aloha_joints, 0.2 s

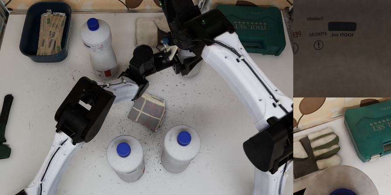R joints 31 118 120 -59 39 41, 479 -139 256, 69 -30 -66, -38 -92 3, 30. L joints -35 150 99 58 32 -5, 488 -147 135, 37 -92 11, -93 -37 1, 77. Camera -1 -2 854, 40 1 -92, 0 -100 -1
[-0.615, 2.614, 1.729, 1.007, 0.562, -0.087, 0.85, 0.541, 2.051, 2.097, -1.037, 0.673, 0.713, 0.33]

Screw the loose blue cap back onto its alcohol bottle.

[-0.614, 2.610, 1.731, 1.025, 0.587, -0.111, 0.66, 0.535, 2.048, 2.094, -1.006, 0.694, 0.709, 0.16]
